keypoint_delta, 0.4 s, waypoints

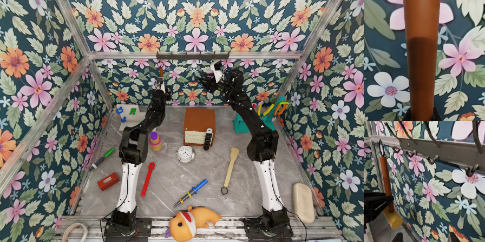R 114 561 764, -78 2 62, 62 -1 78, 41. L -118 654 807, 2 0 100, 100 0 -2, 17. Camera 889, 0 77 64, 100 1 0

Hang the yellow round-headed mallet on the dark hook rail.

R502500500496497495502498503 L497508520481500500515500500
